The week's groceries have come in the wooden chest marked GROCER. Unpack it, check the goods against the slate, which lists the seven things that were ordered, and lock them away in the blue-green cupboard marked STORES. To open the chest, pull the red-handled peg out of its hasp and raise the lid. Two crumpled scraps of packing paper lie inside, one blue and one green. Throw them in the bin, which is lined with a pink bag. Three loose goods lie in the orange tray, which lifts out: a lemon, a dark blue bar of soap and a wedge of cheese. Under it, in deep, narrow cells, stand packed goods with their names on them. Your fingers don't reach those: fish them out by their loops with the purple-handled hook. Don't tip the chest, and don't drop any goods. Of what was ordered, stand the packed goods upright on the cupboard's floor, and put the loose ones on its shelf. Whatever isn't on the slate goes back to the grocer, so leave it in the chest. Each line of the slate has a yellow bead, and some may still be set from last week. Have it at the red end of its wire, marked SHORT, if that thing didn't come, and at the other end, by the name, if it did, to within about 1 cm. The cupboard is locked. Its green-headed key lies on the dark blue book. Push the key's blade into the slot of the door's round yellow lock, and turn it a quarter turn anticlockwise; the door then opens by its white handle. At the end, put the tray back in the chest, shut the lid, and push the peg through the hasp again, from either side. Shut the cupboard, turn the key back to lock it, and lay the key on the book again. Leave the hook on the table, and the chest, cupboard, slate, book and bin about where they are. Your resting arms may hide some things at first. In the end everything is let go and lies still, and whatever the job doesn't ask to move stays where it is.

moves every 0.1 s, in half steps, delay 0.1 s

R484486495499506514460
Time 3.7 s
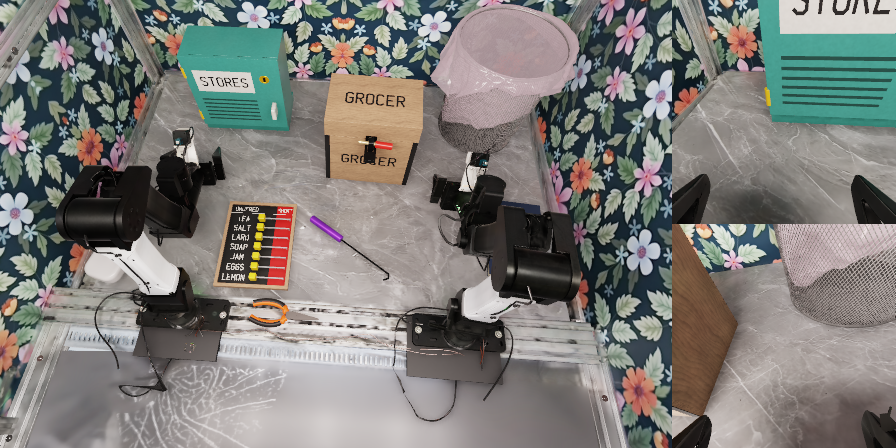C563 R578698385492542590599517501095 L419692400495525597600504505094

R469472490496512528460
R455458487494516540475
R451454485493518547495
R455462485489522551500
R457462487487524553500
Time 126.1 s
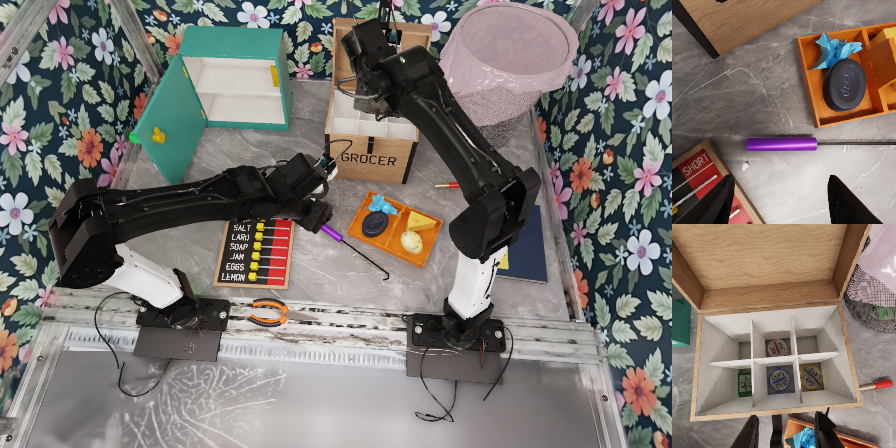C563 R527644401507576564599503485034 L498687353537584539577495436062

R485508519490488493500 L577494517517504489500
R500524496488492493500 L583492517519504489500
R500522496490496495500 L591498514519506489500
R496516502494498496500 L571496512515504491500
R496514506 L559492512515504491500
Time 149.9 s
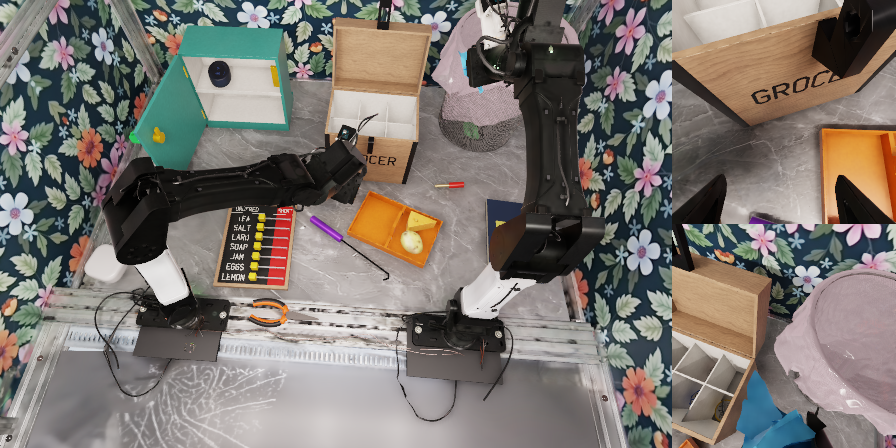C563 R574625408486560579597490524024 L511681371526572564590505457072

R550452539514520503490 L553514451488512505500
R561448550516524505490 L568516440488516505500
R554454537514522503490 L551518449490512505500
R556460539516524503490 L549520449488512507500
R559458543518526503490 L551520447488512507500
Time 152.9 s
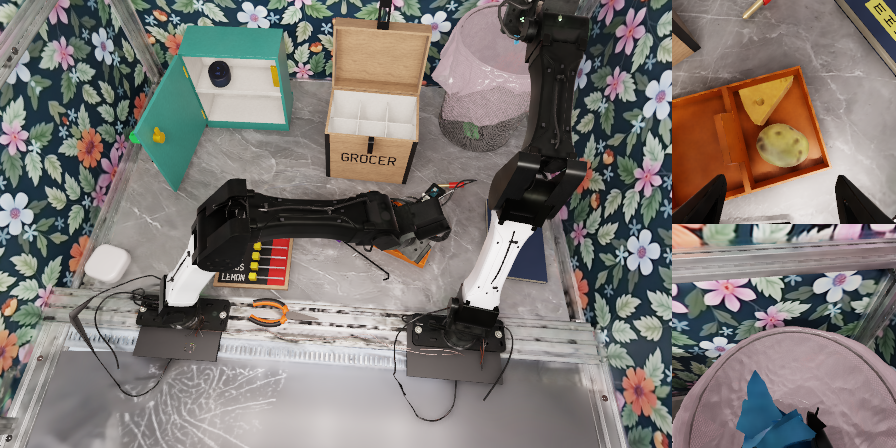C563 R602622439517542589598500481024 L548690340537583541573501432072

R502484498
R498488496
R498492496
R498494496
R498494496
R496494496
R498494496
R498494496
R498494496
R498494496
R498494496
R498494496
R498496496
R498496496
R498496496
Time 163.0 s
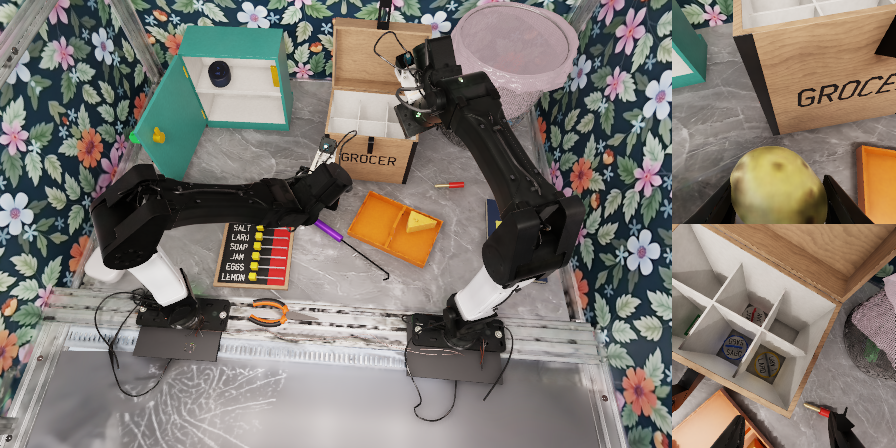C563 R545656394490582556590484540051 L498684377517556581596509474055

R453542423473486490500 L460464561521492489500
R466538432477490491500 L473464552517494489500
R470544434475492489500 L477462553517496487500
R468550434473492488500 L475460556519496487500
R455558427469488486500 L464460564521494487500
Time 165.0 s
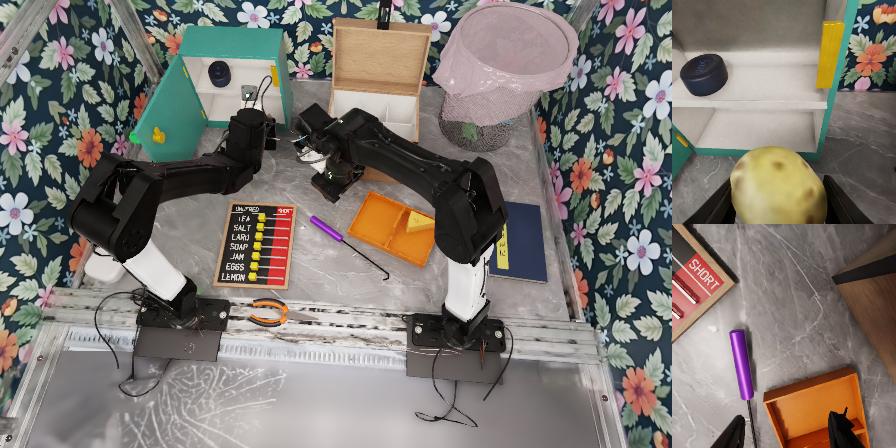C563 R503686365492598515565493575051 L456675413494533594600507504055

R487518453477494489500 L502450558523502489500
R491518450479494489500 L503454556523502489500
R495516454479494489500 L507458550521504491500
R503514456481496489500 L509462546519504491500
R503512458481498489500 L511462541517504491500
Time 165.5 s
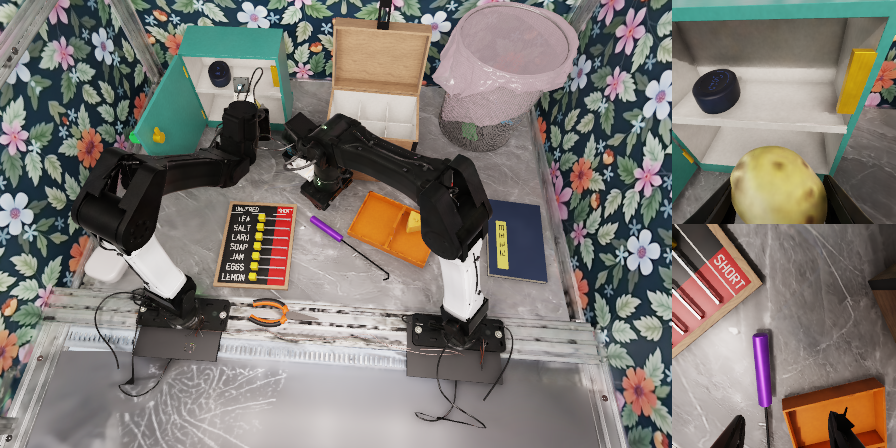C563 R498690363492599510562497578051 L452673418492529595600506507055

R506512460481498489500 L511460541517504491500
R505510458481496489500 L511460541519504491500
R506512460481496489500 L511464541519504491500
R510508461483498489500 L514468537518506493500
R514504463485498489500 L518466533516506493500
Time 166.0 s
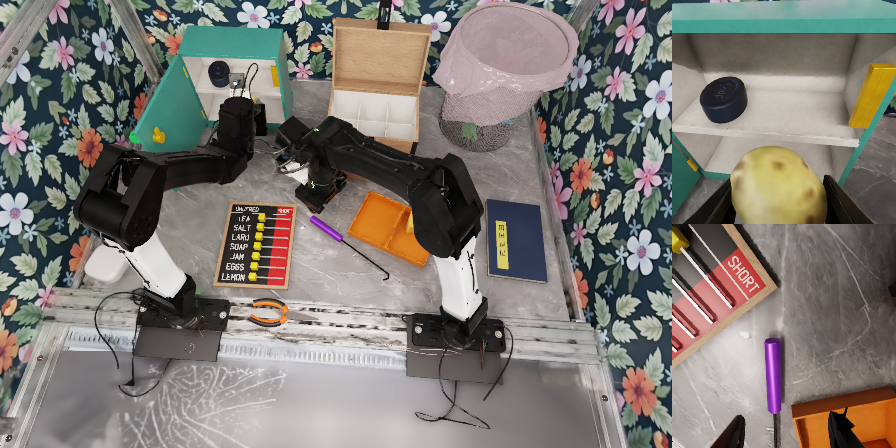C563 R495692361492599508560499580051 L450672421490527596599505509055

R518502465485500489500 L520464531516508493500
R520500467487500489500 L522464529515506491500
R520500469487500489500 L520468529515506491500
R520500469487500489500 L520468527516506493500
R518500471487500491500 L517470523514506493500
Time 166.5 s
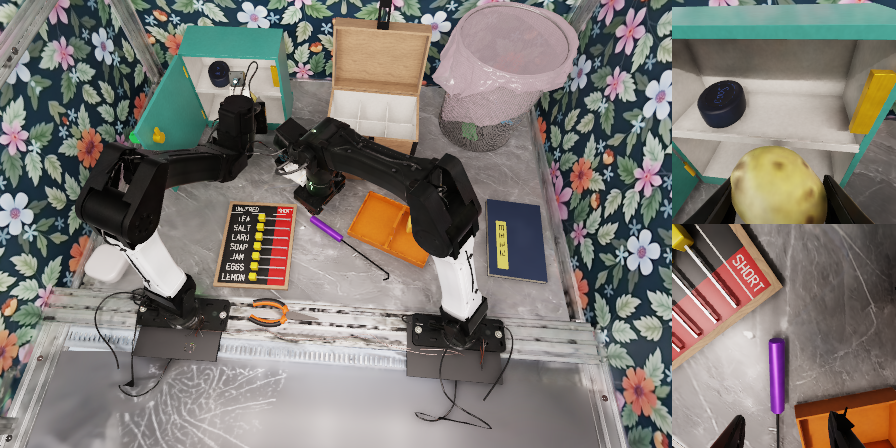C563 R495692360493600506560499580051 L451671423492525597600504508055

R517502477490500493500 L511478513510504495500
R513502483492500494500 L506484508508502496500
R509502491496500496500 L502494504
R506502496
hold
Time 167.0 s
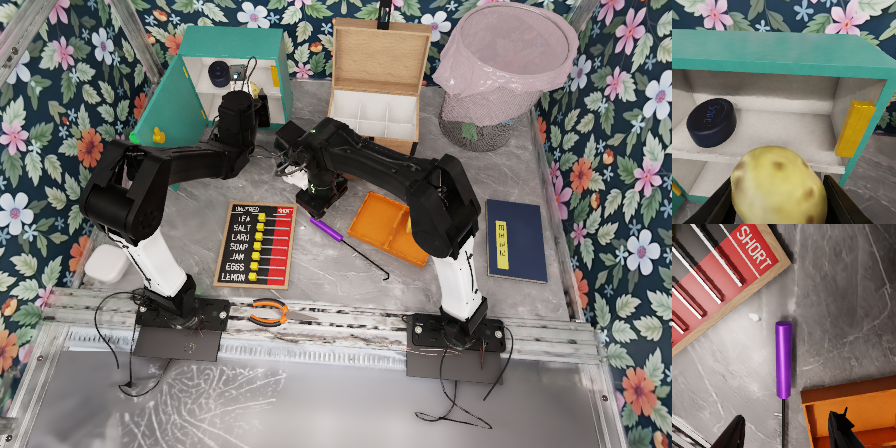C563 R497692357497600502560501580051 L452668425494520598600500506055

hold
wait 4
R500524500498500494494 L495504520
R500546500493502490494 L493506543
R500568500491502487500 L492506563
R498576500491502487500 L494504566
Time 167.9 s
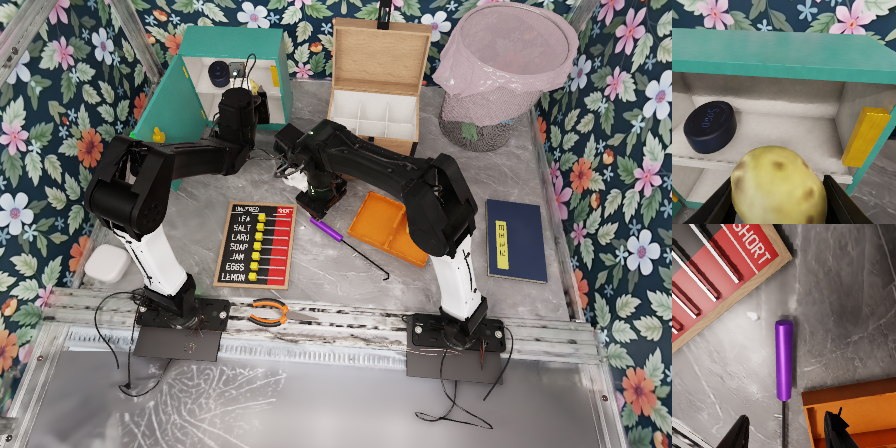C563 R497697357501600498560501580046 L451669431493520598600500507055

R498568500493502488500 L498502562
R498556500495502490500 L499504554
R500542502498502494500 L501508542496504504500
R502534502 L500516532494504504500
R502530502500500496500 L502520526494504504500
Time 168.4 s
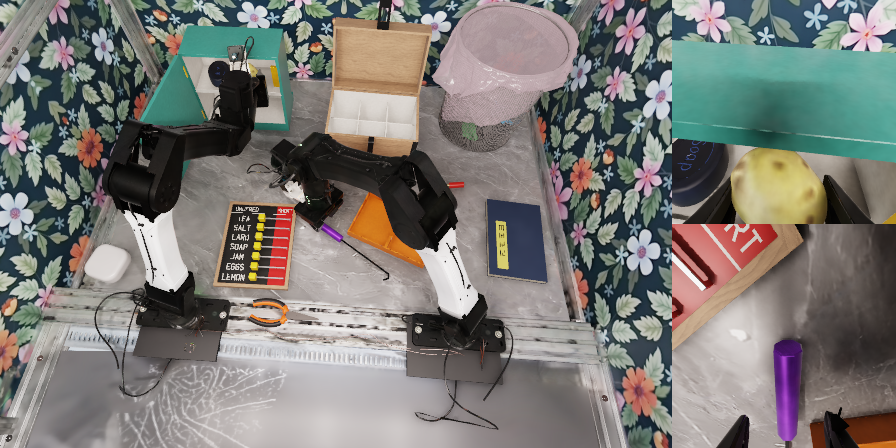C563 R497707357506600494561501579046 L449668442493518598600499507055

R502530500 L501520522494502502500
R502528502 L501518518494502502500
R504526500 L501518512
R504524500 L500518508
R506526500 L500522506
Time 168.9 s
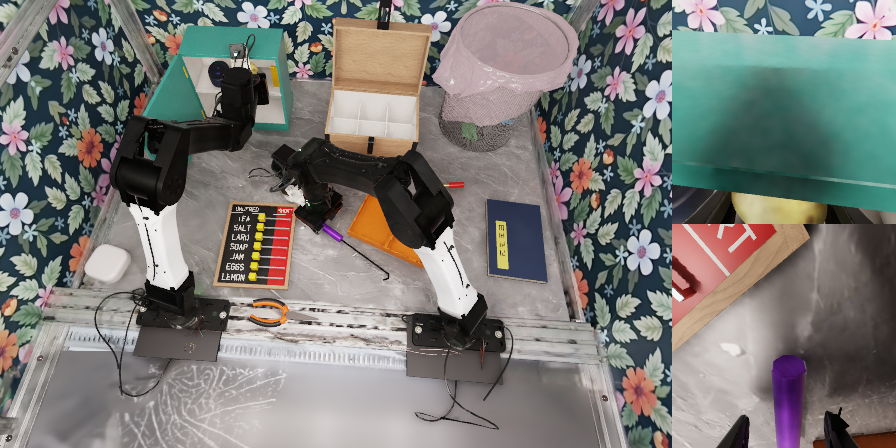C563 R497711357506600493561501579046 L449671445493520598600500507055

R506528500 L500520506
R506522500 L500512504
R504516502 L502502504
R502510502
R504508502
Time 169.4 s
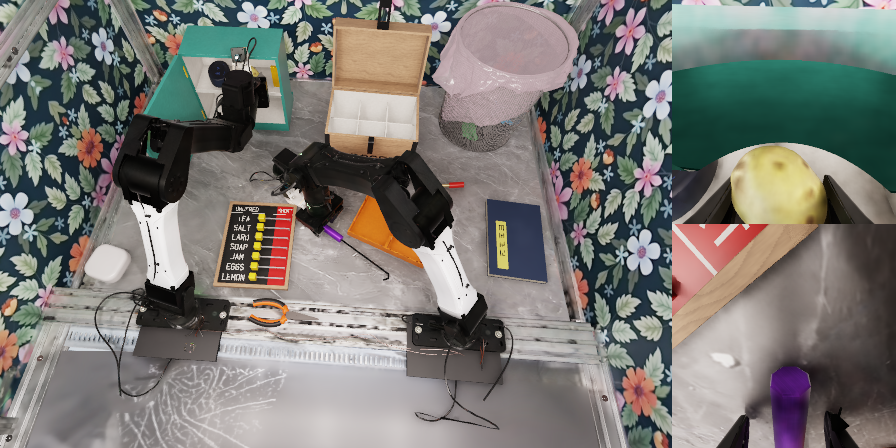C563 R497714356506600493561501579046 L449674446494522597600500507055

R504508500
R504508500
R506508500
R504506500
R504502500
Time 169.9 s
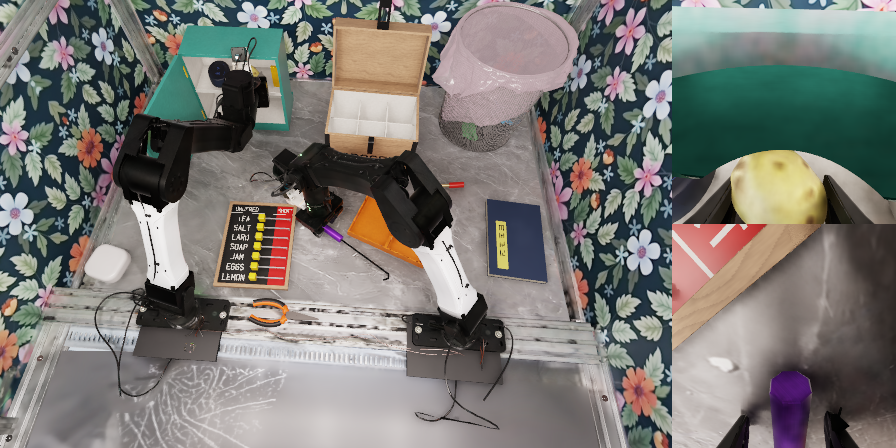C563 R497715356507600493561501579046 L449674446494521598600500506055

hold
hold
R500500500500500498460
R500500500500500498460
R502500502500502498476
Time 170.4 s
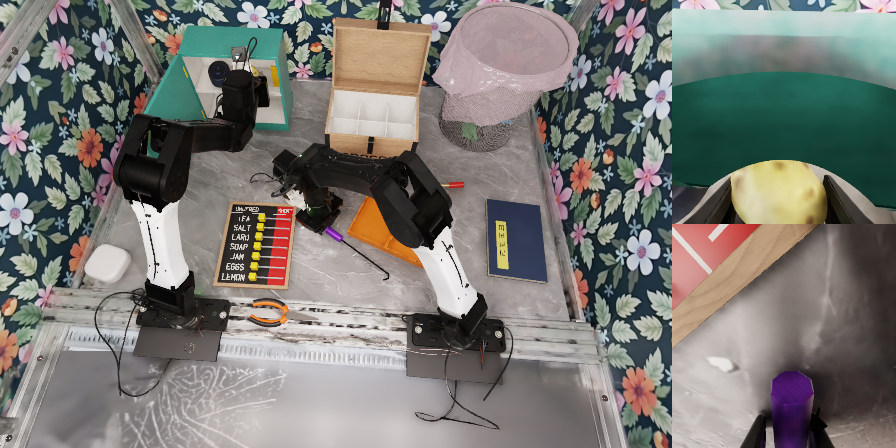C563 R497715356507600493561501579017 L449674446494521598600501506055

R502500502500502498484
R502500502500502498484
R502500502500502498484
hold
hold
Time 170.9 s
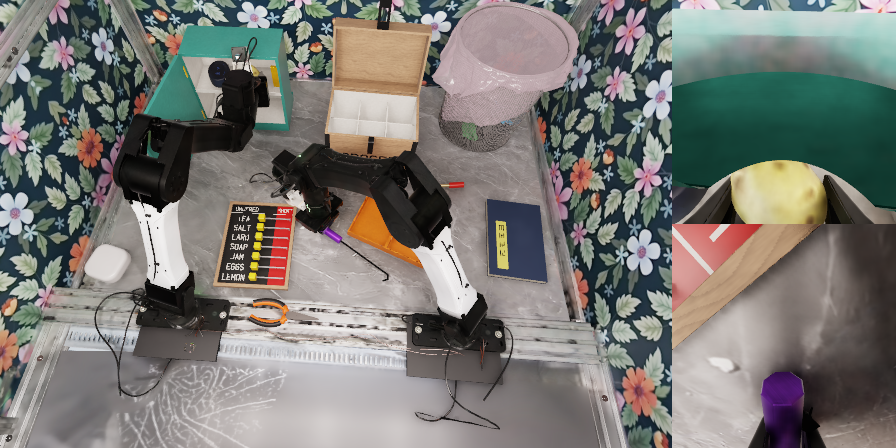C563 R497715356507599493562501579017 L449674446494521598600501506055

hold
hold
R502472502 L500500498500500500518
R502442502 L500500500500500500518
R500414502 L500502500500500500512
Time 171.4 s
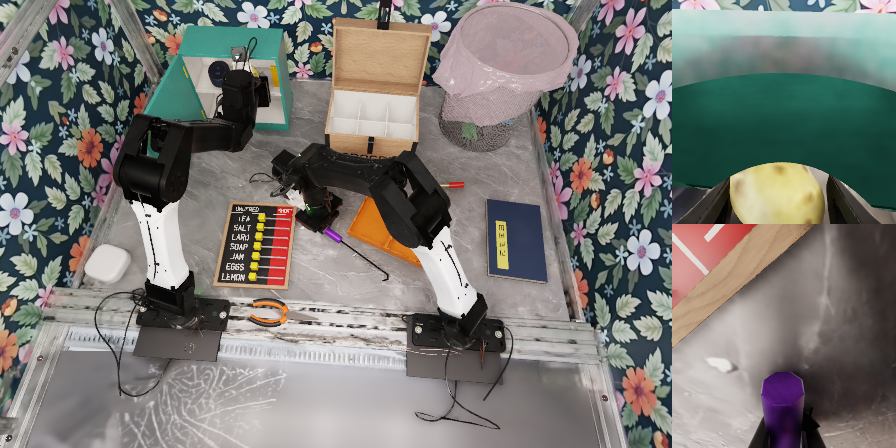C563 R497713356509599493562500579017 L449674446494521598600500506072

R498394502502500504490
R503386510515506509490 L500506498
R509382515525512515490 L500506498
R509396513525512515490 L500506498
R505390522533516520490 L500506498
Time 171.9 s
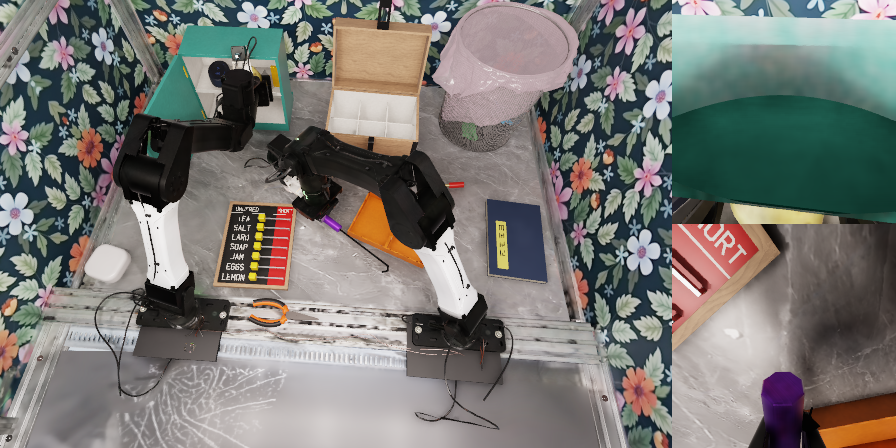C563 R497699359507600501565495576017 L449673446494520598600500506072

R506394528537518522490 L500506498
R504390534544522523490 L503502480
R499382542550522527490 L506498462
R495378544552522529490 L507496443
R493376543554522529490 L506482434
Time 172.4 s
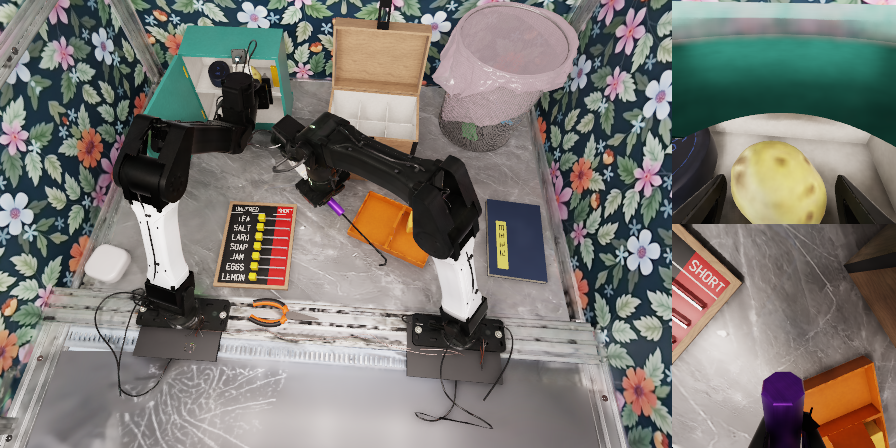C563 R499684365501598521574485565017 L449676443494522597600501506072

R492400533542516524490 L507474445
R490398531542516524490 L509468447
R488390533544516525490 L507464445506500498500
R486392531542514526490 L505466448
R484370533546516529490 L509462443508502498500
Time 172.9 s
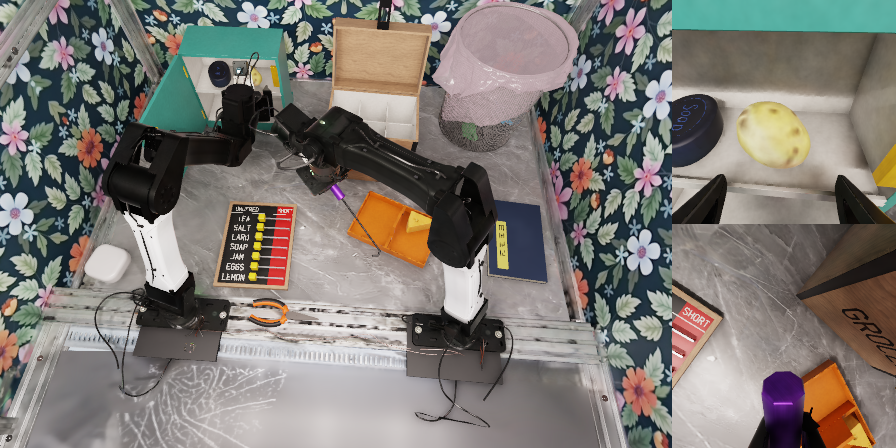C563 R500674369500592539581477554017 L451676434496524597600502504072

R482356537550516533490 L512460439510506497500
R484362533548516531490 L512466439508506498500
R488358531548516531490 L516466437508512498500
R488352533550516531490 L522466437510518495500
R490356531548516531490 L524470438510520495500
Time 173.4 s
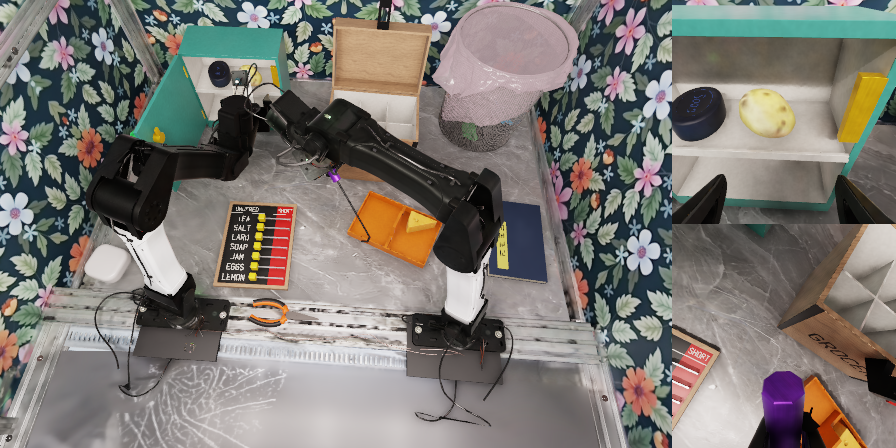C563 R498660374498583556587474542017 L453673424501522598600501499072

R492350529548516531490 L530470436510524495500
R494346526550518531490 L534468436512526495500
R495348524548516531490 L532470436510526497500
R500350526548518529490 L534470434510528497500
R504356528548520527490 L536472432510530495500
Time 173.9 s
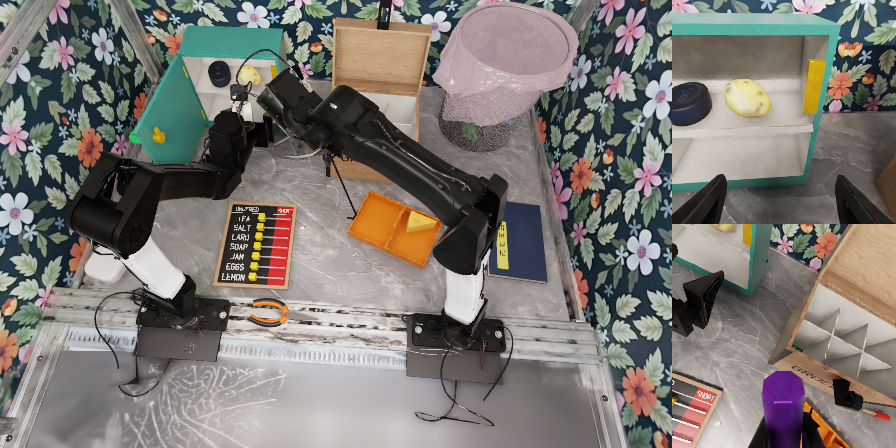C563 R496642378495569572592475530017 L457671413514519597599500486072

R506364528546518525490 L534476436510528495500
R508374532546520523490 L538478432510530495500
R510380537546520523490 L540476427510532497500
R506390538544518525490 L534478434510528497500
R517384545548518527490 L534476432510530495500
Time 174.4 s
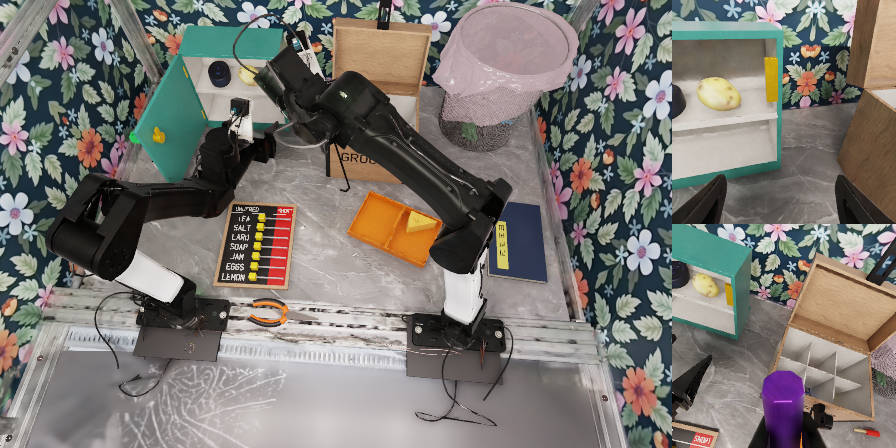C563 R498626383499553585596477516018 L463669401530515594595499469072

R527378554552520529490 L536480428510530495500
R529384550548518527490 L532486434508528498500
R545388555548518529490 L532482434508528498500
R556384557550518529490 L532482436508528498500
R559384554552516529490 L530486434508528498500
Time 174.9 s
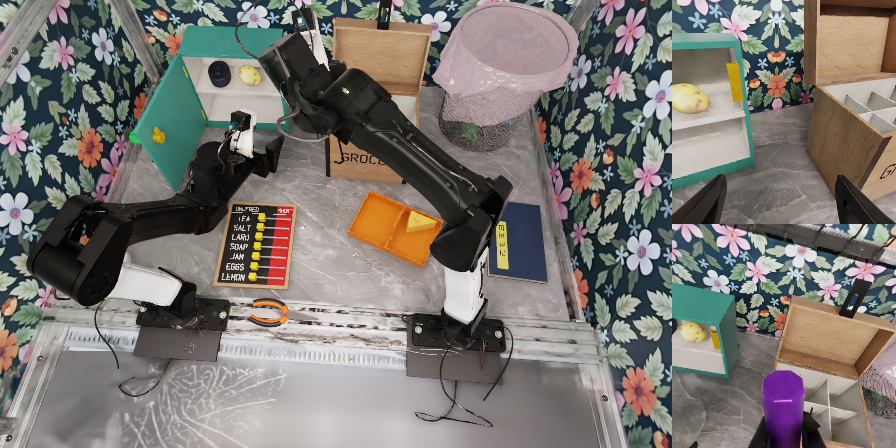C563 R501621393504539592598480504018 L467666391545511589589499455072

R561380548550514531490 L528492438506524498500
R554382535548510531490 L523496449504520498500
R550386525544508529490 L519496457504518500500
R543392515540506528490 L514494463504514500500
R539396510538504526490 L512496467504512500500
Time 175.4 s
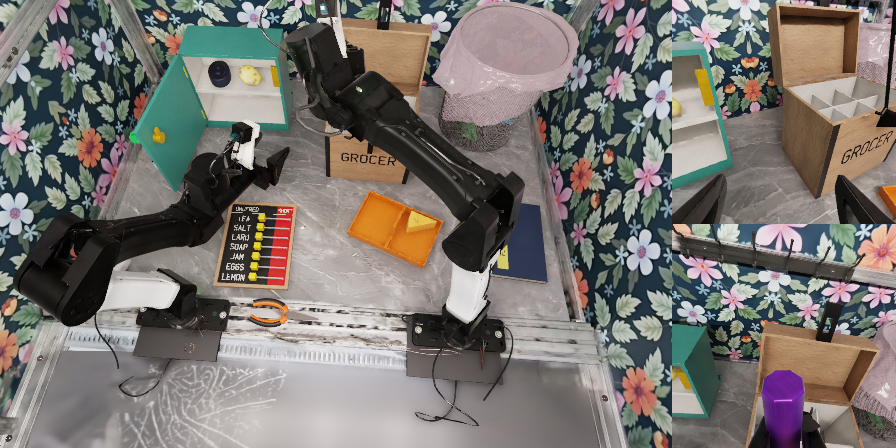C563 R508618403510527596599484494018 L471665384554508584584499446072

R534402504536504526490 L512500469502512500500
R534402502534502524490 L510504471500510500500
R532402500532502524490 L508502473502510500500
R534402498532502524490 L508502473502510500500
R532406498531500522490 L506502474500508500500
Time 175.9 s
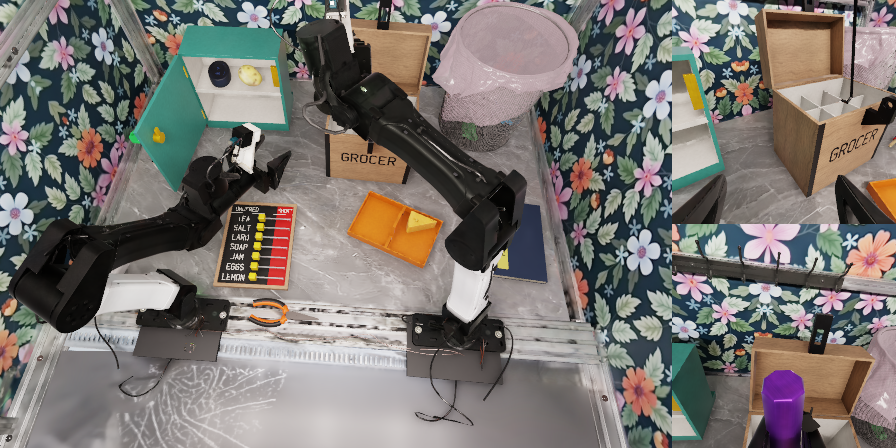C563 R511617407512522597599487491018 L473665381558507581581500442072

R528408492529500522490 L507500476502508500500
R523408489527498520490 L505500480502506500500
R519406485527496520490 L503508484
R519408483525496520490 L503508484
R519408483525496520490 L503506486
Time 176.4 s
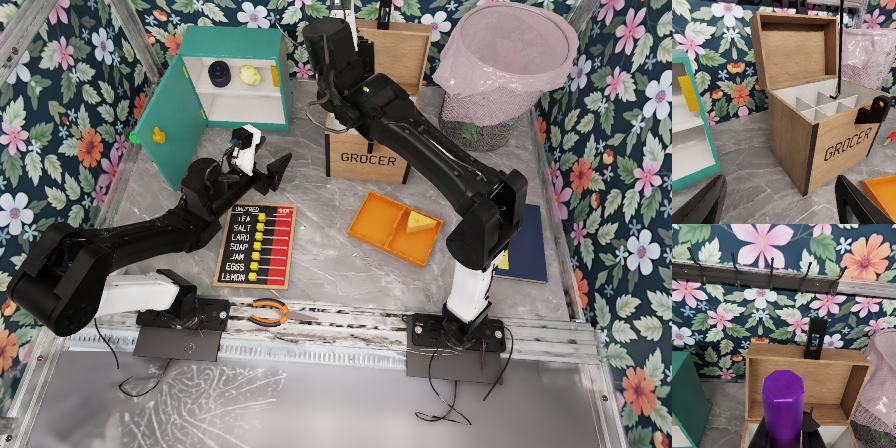C563 R512617408513521597599488489018 L473664380559506580581500441072

R519410483525496520490 L503506486
R517414483523498519490 L501502488
R511432487519498517490 L502496492
R502460496513498511490 L502496496
R496484504506498506490
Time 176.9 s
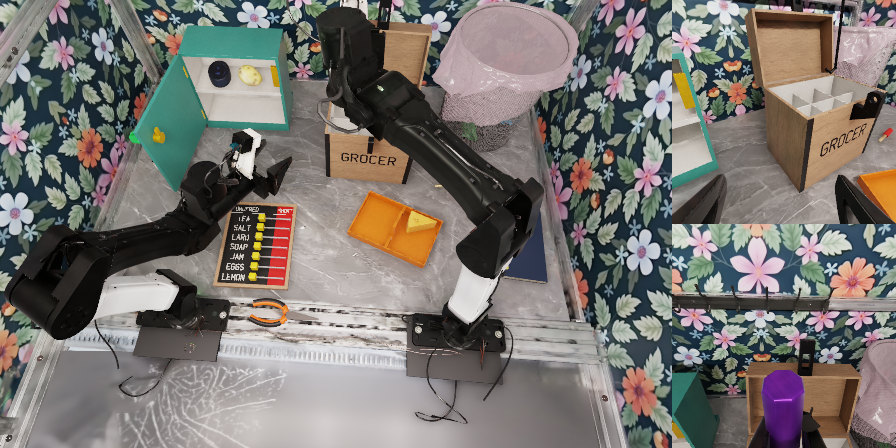C563 R515606405511512599599496490018 L473665378561506579580500439072

R494496506
R496502504
R496504504
R496504502
R496504502
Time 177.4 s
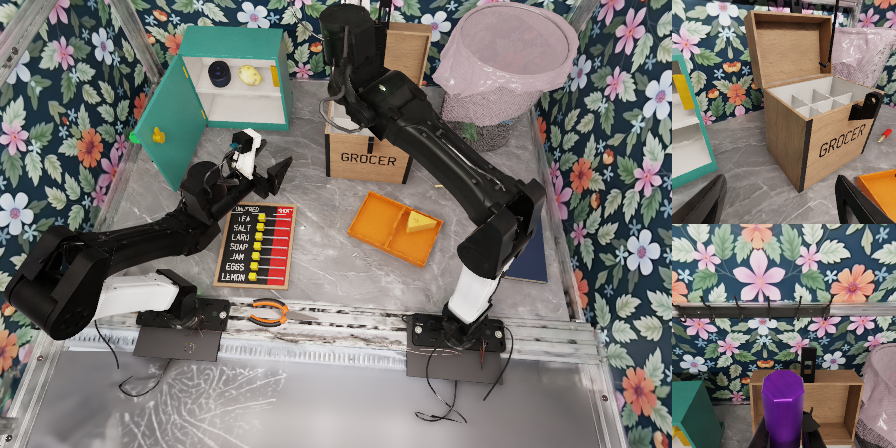C563 R515604406510511599600498490018 L474665378561506579579500439072

R496504502
R496504502
R496504502
R496504502
R498506502
R498506502
R500504502
hold
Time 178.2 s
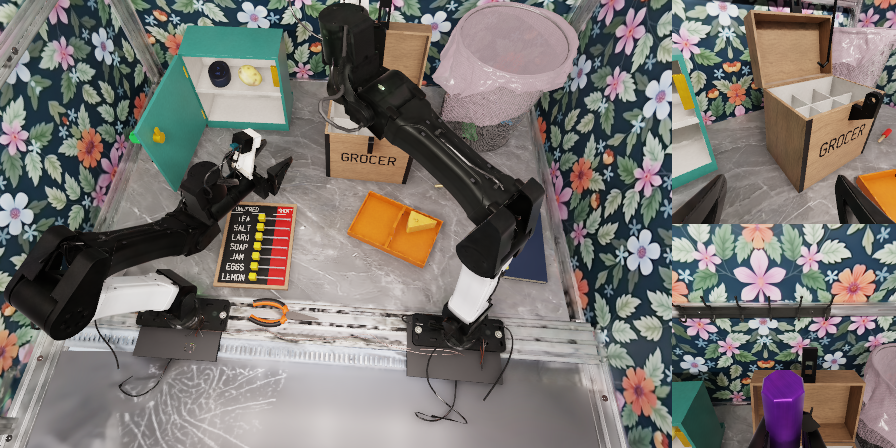C563 R514605406510511599600498490018 L474665378561506579579500439072

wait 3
R504524498500502500490
R504544496
R504572498
R510572493
R513554489510502507490
R515538485515502513490
